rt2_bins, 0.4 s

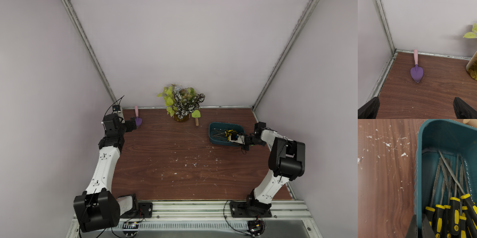R 369 -297 57, 29 60 -75, 95 -14 26, 6. L 400 365 275, 89 13 -44, 14 -99 0, 93. Camera -126 50 897, 65 1 -76, 0 -100 -2

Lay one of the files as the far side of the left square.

0 128 129 129 129 128 128 150 128 128 128 128 128 128 0
